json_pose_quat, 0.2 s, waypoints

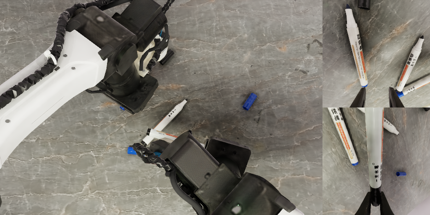R 241 -96 82, 45 -4 -89, 88 -17 45, 14. L 331 66 51, -10 -14 -98, -47 -87 17, 32. Camera 163 -5 751, 22 2 -98, 11 -99 0
{"right": {"position": [0.241, -0.096, 0.082], "rotation": [0.165, 0.748, 0.622, 0.163], "gripper": 0.014}, "left": {"position": [0.331, 0.066, 0.051], "rotation": [0.081, 0.965, -0.247, -0.031], "gripper": 0.032}}

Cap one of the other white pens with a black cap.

{"right": {"position": [0.237, -0.117, 0.076], "rotation": [0.160, 0.827, 0.530, 0.100], "gripper": 0.000}, "left": {"position": [0.354, 0.068, 0.045], "rotation": [0.021, 0.976, -0.218, 0.000], "gripper": 0.033}}
